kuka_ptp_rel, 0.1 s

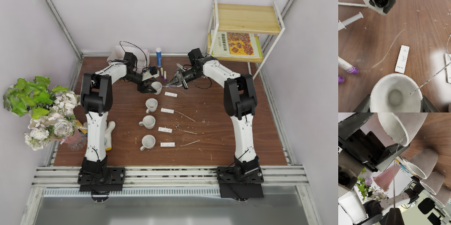R joints 21 131 106 -44 -67 62, 405 13 145, -21 90 -37, -57 -42 -71, 1. L joints -11 136 104 -45 49 72, 462 84 60, 0 -78 -63, -100 0 0, 61. Camera -150 15 874, 48 -1 -88, -1 -100 1

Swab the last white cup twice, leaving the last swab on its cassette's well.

R: PTP_REL {A1 0.74, A2 -2.14, A3 -1.80, A4 0.05, A5 2.08, A6 -2.00}
R: GRIP(0.0)
L: GRIP(56.3)
